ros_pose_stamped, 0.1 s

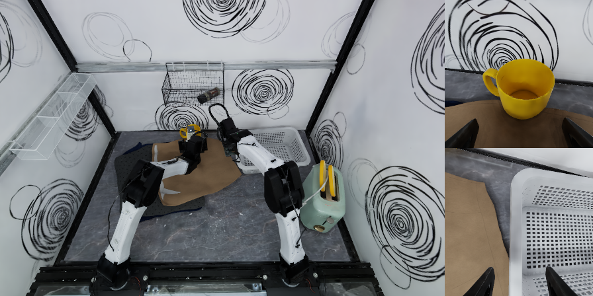R 499 -137 143, 57 -13 -81, 8 -97 21, 54. L 607 86 87, 93 16 -32, 16 -99 -1, 90. Camera -124 -61 881, 65 -1 -76, -2 -100 0
right_pose: {position: {x: 0.4993, y: -0.1371, z: 0.1429}, orientation: {x: 0.950, y: 0.070, z: 0.291, w: 0.091}}
right_gripper: {position: 0.0544}
left_pose: {position: {x: 0.6067, y: 0.0858, z: 0.0868}, orientation: {x: -0.811, y: -0.063, z: -0.579, w: 0.052}}
left_gripper: {position: 0.0898}

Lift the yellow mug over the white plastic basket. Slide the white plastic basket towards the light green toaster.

right_pose: {position: {x: 0.5140, y: -0.1388, z: 0.1236}, orientation: {x: 0.949, y: 0.070, z: 0.293, w: 0.090}}
right_gripper: {position: 0.0539}
left_pose: {position: {x: 0.6317, y: 0.0824, z: 0.0871}, orientation: {x: -0.811, y: -0.061, z: -0.580, w: 0.050}}
